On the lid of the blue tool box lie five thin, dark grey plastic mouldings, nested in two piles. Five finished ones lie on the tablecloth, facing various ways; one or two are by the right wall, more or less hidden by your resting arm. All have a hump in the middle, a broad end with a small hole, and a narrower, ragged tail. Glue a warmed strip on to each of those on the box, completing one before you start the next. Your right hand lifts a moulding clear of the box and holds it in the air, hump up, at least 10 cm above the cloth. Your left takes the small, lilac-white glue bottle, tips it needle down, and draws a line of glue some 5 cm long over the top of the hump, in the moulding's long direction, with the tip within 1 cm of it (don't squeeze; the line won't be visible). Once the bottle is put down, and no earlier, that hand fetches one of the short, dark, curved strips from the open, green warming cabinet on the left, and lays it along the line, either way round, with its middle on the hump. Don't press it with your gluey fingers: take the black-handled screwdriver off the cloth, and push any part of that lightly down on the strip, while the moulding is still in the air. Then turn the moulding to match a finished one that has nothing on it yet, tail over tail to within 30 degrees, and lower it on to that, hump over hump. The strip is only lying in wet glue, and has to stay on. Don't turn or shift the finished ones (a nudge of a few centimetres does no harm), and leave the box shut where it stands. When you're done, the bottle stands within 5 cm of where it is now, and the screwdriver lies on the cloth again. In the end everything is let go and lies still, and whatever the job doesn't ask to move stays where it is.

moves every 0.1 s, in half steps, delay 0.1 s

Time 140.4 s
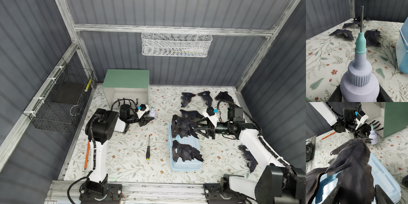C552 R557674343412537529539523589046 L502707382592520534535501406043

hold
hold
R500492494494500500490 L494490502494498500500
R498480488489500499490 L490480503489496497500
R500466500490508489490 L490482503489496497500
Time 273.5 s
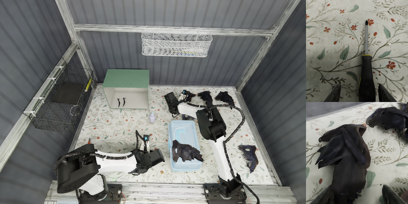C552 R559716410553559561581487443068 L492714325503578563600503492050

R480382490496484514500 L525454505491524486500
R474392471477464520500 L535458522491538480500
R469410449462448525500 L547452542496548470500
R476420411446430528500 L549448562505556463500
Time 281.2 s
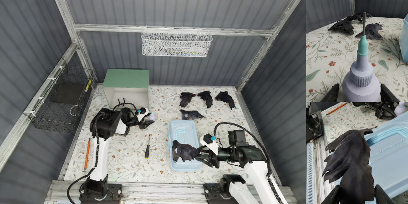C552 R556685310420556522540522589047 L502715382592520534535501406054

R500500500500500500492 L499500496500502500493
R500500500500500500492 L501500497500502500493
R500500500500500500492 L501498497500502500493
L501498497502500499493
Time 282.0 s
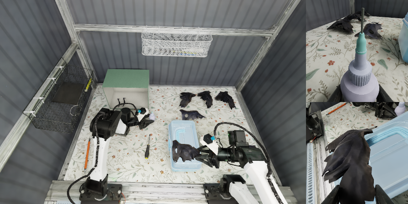C552 R556685310420556522540522589046 L502716381592520534534500406043

R500480485489500499490 L499488496494500502500
R500458487491500499490 L499470496
R499438492 L499452496
R498438501500498500490 L499442498502500499500
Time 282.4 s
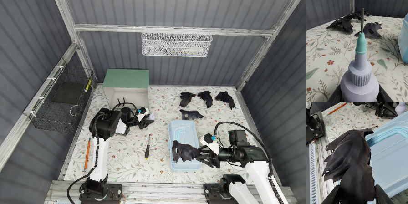C552 R556682310420557521540524588046 L502715381592522533534498406043

R497450505503498501490 L500438500508500499500
R498472501 L500456500506500498500
R497482499 L499472498
R497484499 L499480496
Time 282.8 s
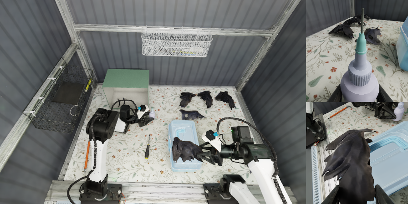C552 R556676311420556522540522589046 L502709382592521534534499406043

R497486499 L499480496
R497486499 L499480496
R497484499 L499482496
R498486501 L499488498
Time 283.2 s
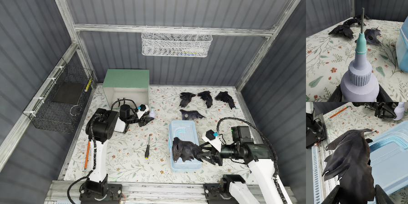C552 R556676310420556522540523589046 L502708382592521534534500406043

R497492499 L501496497
hold
hold
hold
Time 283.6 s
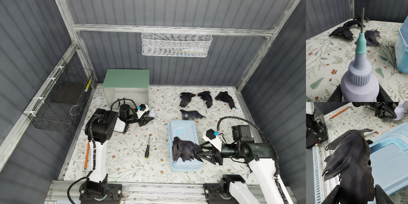C552 R556675310420556521540523589046 L502707381592520534534500406043

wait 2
R499484498 L493492504496498499500
R499470496 L487482506493498498500
R501458504498504492490 L489482506493500498500
R501458510495508485490 L493486504
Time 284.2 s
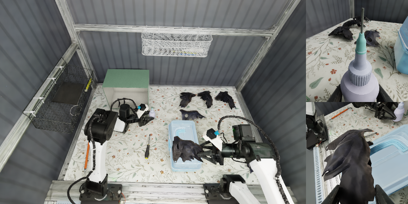C552 R556672310420556522540522589046 L502706381592521533534498406043

R491468537504512473490 L494496506
R482482562514516466490 L496498508
R468492571517520467490 L496496508
R463494579518526471490 L497496509
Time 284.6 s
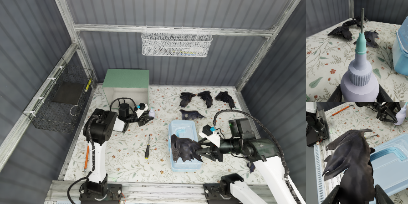C552 R551666311425564520538516591046 L501705381592521532534496406043

R454490584522536476490 L499494509
R445484591525544481490 L500496506
R431478598530554488490
R419472606534564493490
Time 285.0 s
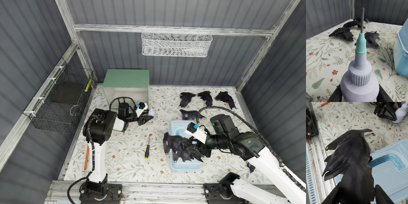C552 R541668316437573525543506590046 L501704382592520533534497406043

R405470604539574502490
R395468603543580509490
R395470593544580519490
R397474586543580524490
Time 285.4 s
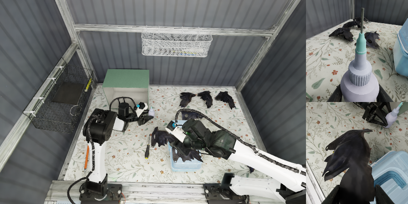C552 R524672323451576542559493580046 L501704382592520532534497406043

R410484573540570525490 L486496494472500497500
R419488562536562526490 L471488488443500491500
R438484554532552528490 L451456497424494487500
R450480548529544526490 L439424505419488482500
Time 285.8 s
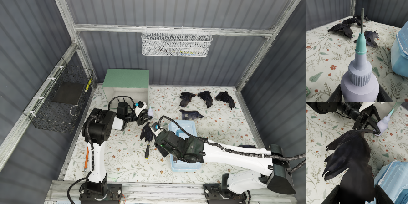C552 R509679327464571561576484563046 L498704382592523530535482408043

R460472545529538526490 L441406506419482482500
R465470543529536524490 L448410500414480481500
R469470540529534524490 L463424483406478482500
R469472540527534525490 L469434470399478480500
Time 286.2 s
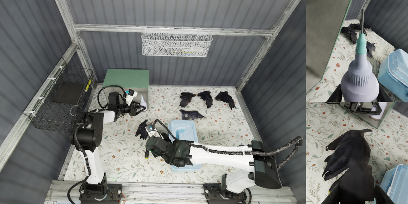C552 R503682330469565570583483553046 L488688386591525533541450424043

R472472538527532525490 L478440459395476479500
R472472536527532525490 L481442454393474480500
R474472536529532524490 L485446448393474480500
R473472534529532524490 L489450445395474481500
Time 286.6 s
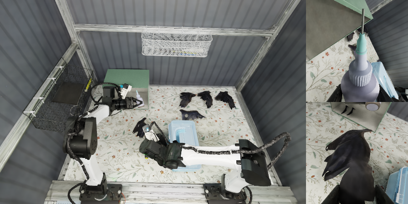C552 R498684332472559576588484544046 L484677383590531531542419460043

R475474533529532526490 L491458440396474483500
R477474533528532527490 L494462437395476486500
R477474533528532527490 L497468432393476486500
R478472530528532529490 L498470427391474487500
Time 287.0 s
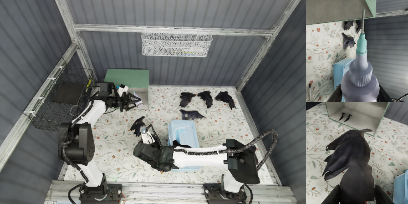C552 R494686334476552582592486536046 L482668377589537526537407505043

R480472530528532529490 L499474418388474490500
R481474527528532529490 L502474415388474492500
R481476527528532529490 L506474414389474494500
R481476527529532531490 L507476412387474494500
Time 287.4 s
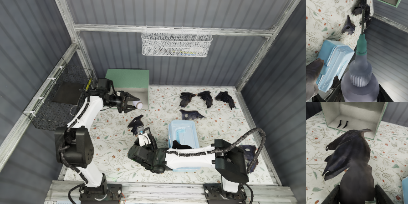C552 R489688335479545587596490528046 L482662369589542518527419552043

R485478526529532531490 L510480413388476498500
R485478524529532533490 L512480414389476500500
R486478523527532531490 L517484417391480501500
R486480521527532531490 L518490420392480503500
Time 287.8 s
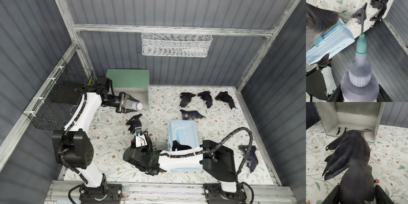C552 R485690337483537591598497519046 L483656360589545509517450585043

R489484518523528526490 L519498435403484504500
R492492515519524519490 L520508451411486504500
R501488510518520515490 L524518463422488504500
R506482511514518512490 L528524468428488504500
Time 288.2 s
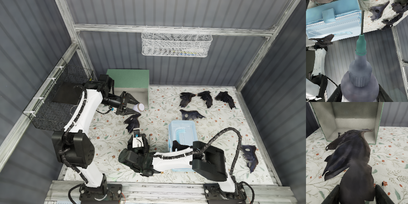C552 R481693338487532594599503513046 L485652354588547500509483598043

R511476509514516512490 L541524476450492501500
R512476511514516510490 L551524483468496500500
R514478510513516508490 L545528477475500502500
R514478510513514508490 L532526469477502501500
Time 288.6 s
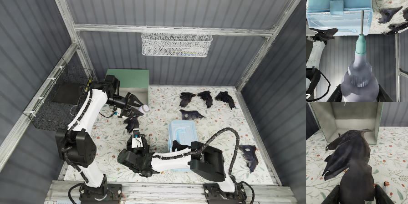C552 R480692339487530594599504512046 L491653352588547494507500600043

R511482509511512507490 L515516470480500502500
R511486507508510506490 L506512473482500504500
R510494505507508502490 L505510475484500503500
R507498502 L503510476486500502500
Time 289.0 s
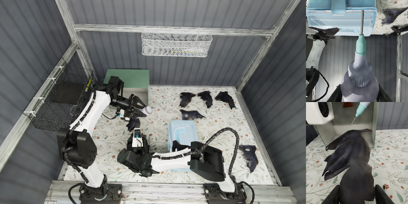C552 R481690340490526596599508508046 L494655351588546493507503600043

R504500501 L503512476486502502500
L502512474486502502500
L503510478486502502500
L501508483490500501500
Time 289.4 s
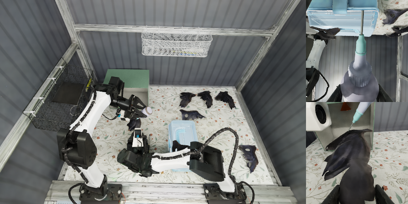C552 R482689340492524597599508506046 L494655350588546491507505600043

L499502490494500502500
L498500494
hold
hold
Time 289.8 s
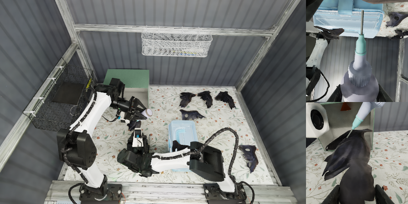C552 R482689340492524597599508506046 L494656348588547490507509599043

hold
hold
hold
hold
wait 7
